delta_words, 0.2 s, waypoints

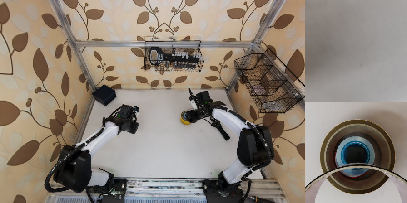R 256 764 517, -15 90 42, 94 0 34, 80. L -122 769 444, 20 88 44, 91 0 -42, 22. Camera 888, -1 77 64, 100 1 0

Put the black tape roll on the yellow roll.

R right 1 up 8 near 3 tipaway 2 tipleft 1 close 41 L right 0 close 1
